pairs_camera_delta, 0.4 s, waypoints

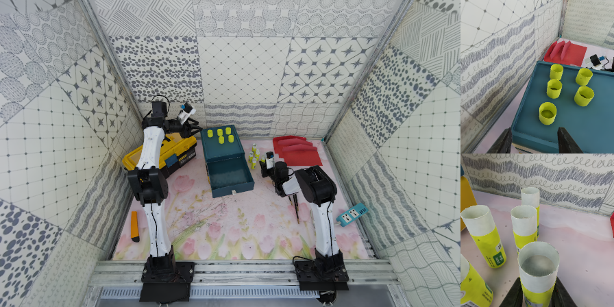R 190 49 1084, -35 -50 79, 93 -29 24, 24. L -155 -130 894, 81 -9 58, 47 69 -55, 41. Camera 901, 0 -63 -77

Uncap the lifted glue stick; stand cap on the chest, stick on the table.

R: position x=-4 y=+6 z=+2 rotation rx=+0.1 ry=-0.8 rz=-0.7 grip=+22 | L: position x=-24 y=+3 z=-31 rotation rx=-1.9 ry=+2.2 rz=+0.4 grip=+1
